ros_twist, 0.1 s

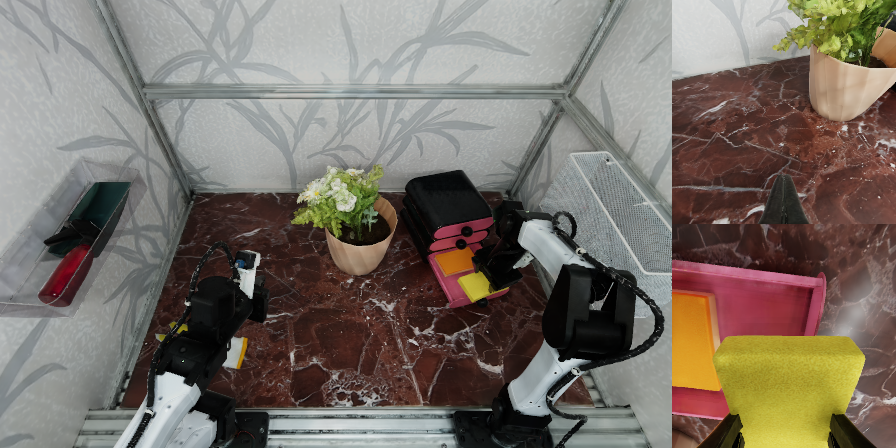R 327 -336 97, 3 2 -100, -93 -36 -4, 54. L 264 224 208, 86 -27 -43, -30 -95 1, 0. Camera -131 57 882, 64 0 -77, 0 -100 0

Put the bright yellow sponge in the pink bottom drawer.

right_twist: {linear: {x: 0.060, y: 0.017, z: -0.045}, angular: {x: 0.01, y: 0.04, z: -0.15}}
right_gripper: {position: 0.050}
left_twist: {linear: {x: 0.000, y: 0.000, z: 0.000}, angular: {x: 0.00, y: 0.00, z: 0.00}}
left_gripper: {position: 0.000}
